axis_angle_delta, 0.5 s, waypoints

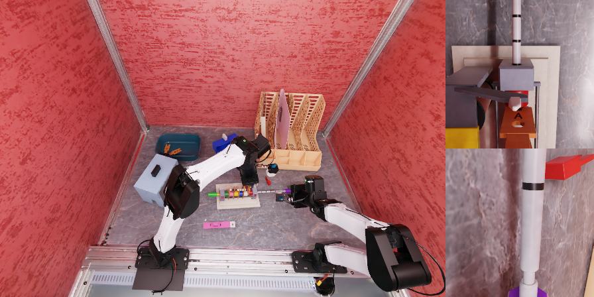R 287 -242 50, 63 22 -75, 75 6 65, 34. L 271 -39 156, 1 -23 -97, -100 -9 1, 15. Camera -135 86 872, 63 0 -77, 2 -100 2

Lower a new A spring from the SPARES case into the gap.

right rotation: 0.60 -0.62 0.51 0.5; gripper: 3.4
left position: 0.2 -0.1 -1.3; rotation: -0.63 -0.77 0.01 0.8; gripper: 0.0
